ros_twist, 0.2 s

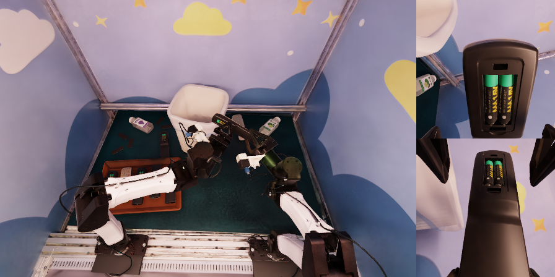R 333 -190 326, 76 60 24, -13 -21 97, 48. L 336 -95 345, 90 -44 -1, -11 -25 96, 76. Camera -123 -55 895, 61 3 -79, 4 -100 -1

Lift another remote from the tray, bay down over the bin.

right_twist: {linear: {x: 0.047, y: 0.000, z: 0.068}, angular: {x: -0.18, y: -0.31, z: 0.10}}
right_gripper: {position: 0.004}
left_twist: {linear: {x: -0.066, y: 0.067, z: -0.032}, angular: {x: 0.18, y: 0.12, z: -0.07}}
left_gripper: {position: 0.076}
